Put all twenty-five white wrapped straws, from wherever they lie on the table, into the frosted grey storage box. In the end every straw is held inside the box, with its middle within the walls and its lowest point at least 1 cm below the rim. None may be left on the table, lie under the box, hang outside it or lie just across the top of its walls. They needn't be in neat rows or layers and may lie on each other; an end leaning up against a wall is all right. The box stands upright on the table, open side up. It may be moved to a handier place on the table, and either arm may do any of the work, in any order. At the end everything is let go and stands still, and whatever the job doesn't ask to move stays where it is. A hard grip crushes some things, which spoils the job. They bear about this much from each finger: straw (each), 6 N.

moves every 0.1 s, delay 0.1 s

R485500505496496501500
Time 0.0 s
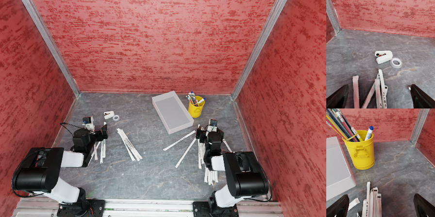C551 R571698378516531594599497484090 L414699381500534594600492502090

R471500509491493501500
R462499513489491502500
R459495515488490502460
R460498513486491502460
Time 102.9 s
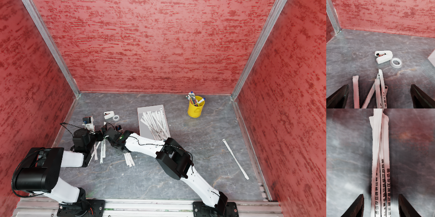C551 R453719357483591537591500542047 L414699381500534594600492503090

R503519498
R502516499
R503514498
R503514498
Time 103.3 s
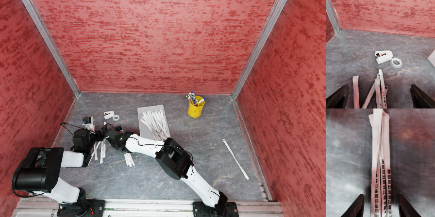C551 R453720357482591538591500542047 L414699381500534594600492503090

R504515498
R504515498
R504514498
R503511499
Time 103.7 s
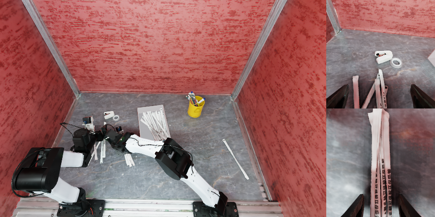C551 R453722357483591538591499541047 L414699381500534594600492503090

R502509500
R502508500
R502509499
R502509499
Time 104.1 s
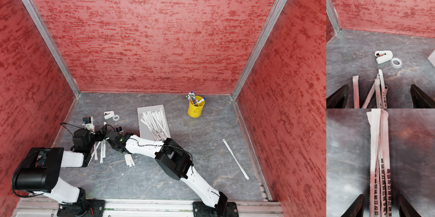C551 R453722357483591539591499541047 L414699381500534594600492503090

R502508499
R502508499
R502508499
R502507499
R502507499
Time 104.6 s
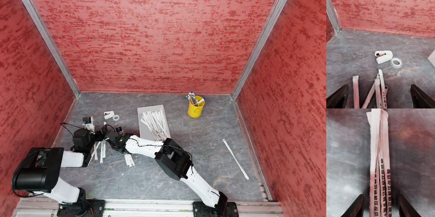C551 R453722357484590540591499541047 L414699381500534594600492503090

R502507498
R502507498
R501507497
R501507498
R501507498
R501507498
R501504497
R501502497
R501502497497499499495
R501502497497499499495
R501502497497499499495
R501502496497499499495
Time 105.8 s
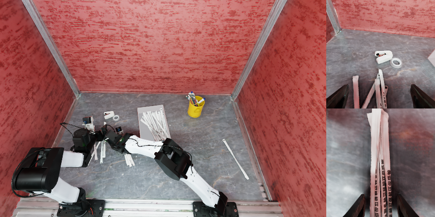C551 R453722357484590540591498541042 L414699381500534594600492503090

R501502496498499499495
R501502496498499499495
R502502496498499499495
R502502497498499499495
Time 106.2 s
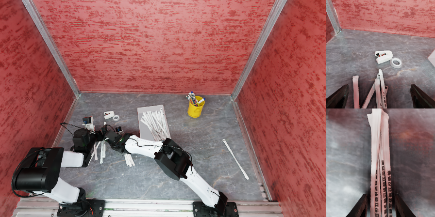C551 R453722357484590540591498540036 L414699381500534594600492503090

R502502496498499499495
R501502496498499499495
R501502496498499499495
R501502496498499499495
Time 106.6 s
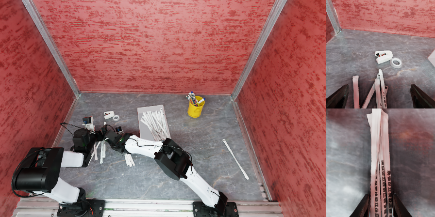C551 R453722358484590540591498540030 L414699381500534594600492503090

R501502497498499500495
R501502497498499500495
R501502497498500500495
R500502496498499500495
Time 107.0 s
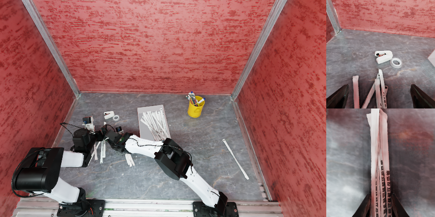C551 R453722358484590540591498540026 L414699381500534594600492503090

R500502497498499500495
R500496497499499501509
R499491498
R498485498500499502500
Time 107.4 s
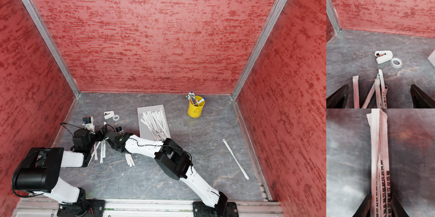C551 R453722358484590540591498540026 L414699381500534594600492503090

R497480499501500503500
R498465499501500503500
R498450500501500503500
R498451501502500503500
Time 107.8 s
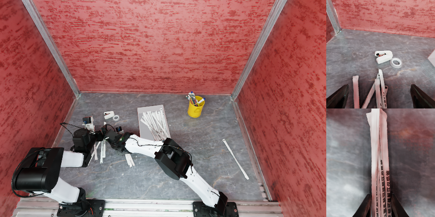C551 R454721355486593535591498541026 L414699381500534594600492503090

R494453507505501505500
R495460509507501506500
R494462510507501507500
R492462511508501507500
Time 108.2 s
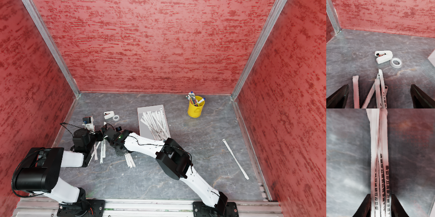C551 R455719354487594532591498542026 L414699381500534594600492503090

R492462511508501507500
R492463510508501507500
R493465510508501507500
R493471509507501506500
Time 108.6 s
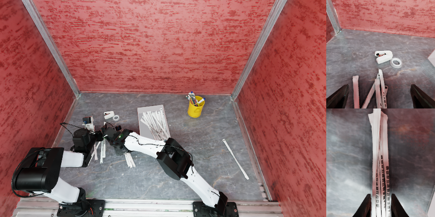C551 R454714355485592535591499541026 L414699381500534594600492503090

R495484507505501504500
R497498504
R500507501
R501509499
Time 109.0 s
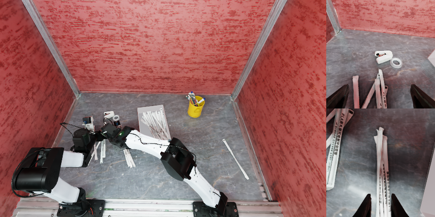C551 R452708357481590540591501541026 L414699381500534594600492503090

R501509499
R501509499
R502509499
R502509498
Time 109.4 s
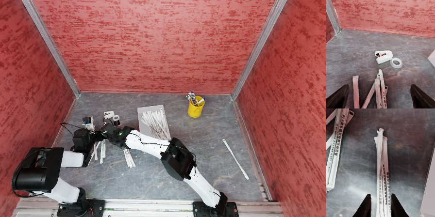C551 R452708358480589540591502541026 L414699381500534594600492503090

R502509498
R502509498
R502508498
R502508498
R502507499
R501504499
hold
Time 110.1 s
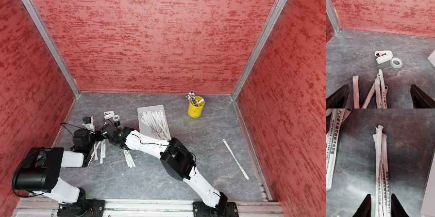C551 R453710357482590540591501541026 L414699381500534594600492503090

hold
hold
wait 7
R493507498499499499514
R488514497499499498507
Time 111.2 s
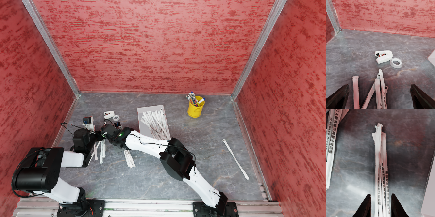C551 R453710357482590539591500541031 L414699381500534594600492503090

R488517497
R493521494498498497495
R498518495498499497495
R497514498499499499495
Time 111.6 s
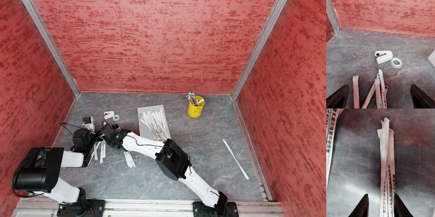C551 R450716357484591538591498542031 L414699381500534594600492503090

R497512499500499500495
R497511499500499501495
R497509499
R498512498
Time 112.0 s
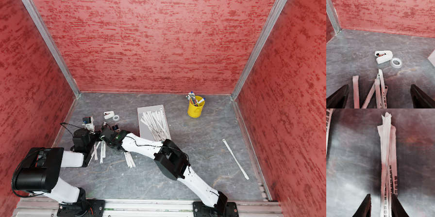C551 R449718357484591538591499542025 L414699381500534594600492503090

R499513498
R500515497
R500517497
R501515497
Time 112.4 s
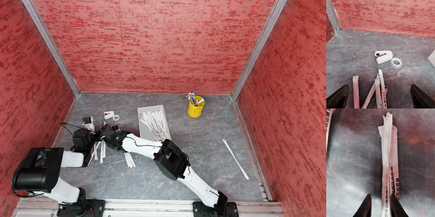C551 R449719357484591538591499542025 L414699381500534594600492503090

R500512497
R500510497
R501510497
R501510496
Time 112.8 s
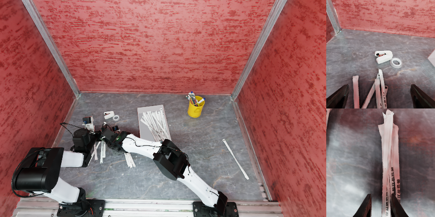C551 R449720357483591538591499542025 L414699381500534594600492503090

R501510497
R502509496
R503508497
R504508497
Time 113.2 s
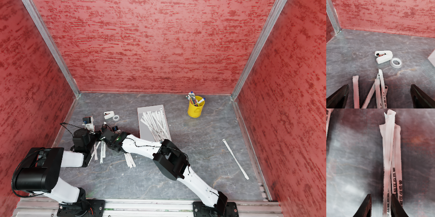C551 R449721357483591538591499542025 L414699381500534594600492503090

R502505498
R501502499
R501502499
R501502499
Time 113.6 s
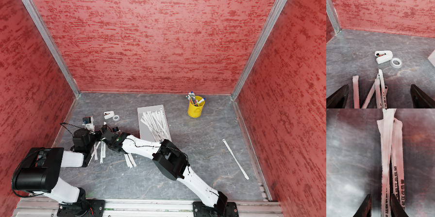C551 R449722357483591538591499542025 L414699381500534594600492503090

R501502499
R501502499
R501502499
R501502499
R501502499
R501502499
R501502499
R500502499
R499503498
R499503498500500499495
R499503499500500499495
R498503499500500499495
R498503498499500500495
R497503498499500500495
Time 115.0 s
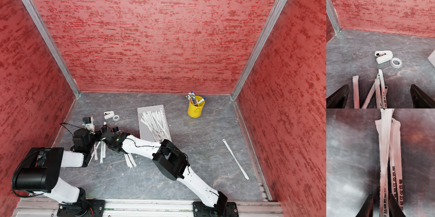C551 R450722357485591539591497542019 L414699381500534594600492503090

R497503498499500500495
R497503498499500501495
R498503497499500501495
R498503497499500501495
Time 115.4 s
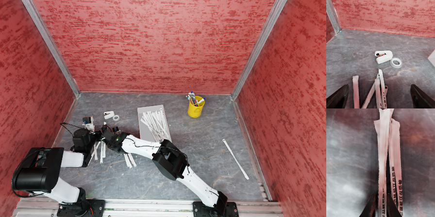C551 R450722357485591539591497542013 L414699381500534594600492503090

R498503497499500501495
R497503497
R497503497
R497503497
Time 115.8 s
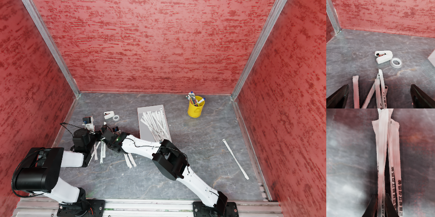C551 R450722357485591539591497542009 L414699381500534594600492503090

R497503497
R497497497
R496492498499499502500
R495486498500499503500
R494480499501499505500
R494465499501499505500
R495451499501499504500
R494451499501499505500
R495456502503500504500
R498464505504501504500
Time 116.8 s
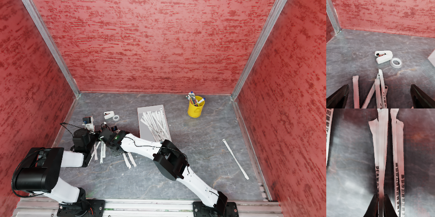C551 R448718355484592535590499544007 L414699381500534594600492503090

R498466507505502504500
R496466509506502505500
R495465510506502506500
R495467510506502506500
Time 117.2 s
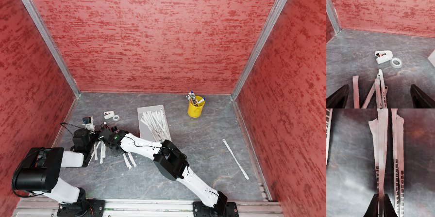C551 R449717354484593534590499544007 L414699381500534594600492503090

R498471509506502505500
R499475508505501504500
R499483506504501502500
R500495504
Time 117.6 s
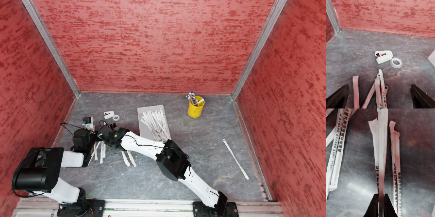C551 R448709356481590538590501543007 L414699381500534594600492503090

R500504501
R502507500
R502508499
R502508499
